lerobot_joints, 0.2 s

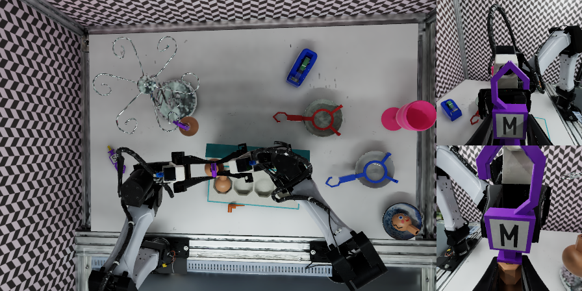R joints 33 109 65 51 -68 7, 298 82 248, -19 98 4, 98 19 -2, 22. L joints -9 85 43 63 76 -22, 299 93 293, 7 -99 9, -100 -7 6, 31. Camera 377 -4 1071, -2 10 -99, -1 -100 -10
{"right_j1.pos": 33.3, "right_j2.pos": 108.7, "right_j3.pos": 64.6, "right_j4.pos": 51.3, "right_j5.pos": -68.0, "right_j6.pos": 6.9, "right_grip.pos": 24, "left_j1.pos": -8.9, "left_j2.pos": 85.2, "left_j3.pos": 42.7, "left_j4.pos": 63.2, "left_j5.pos": 75.9, "left_j6.pos": -22.2, "left_grip.pos": 33}

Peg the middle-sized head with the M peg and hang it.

{"right_j1.pos": 33.3, "right_j2.pos": 108.4, "right_j3.pos": 64.5, "right_j4.pos": 53.1, "right_j5.pos": -67.2, "right_j6.pos": 7.4, "right_grip.pos": 16, "left_j1.pos": -9.0, "left_j2.pos": 85.2, "left_j3.pos": 42.8, "left_j4.pos": 62.0, "left_j5.pos": 76.7, "left_j6.pos": -22.5, "left_grip.pos": 0}
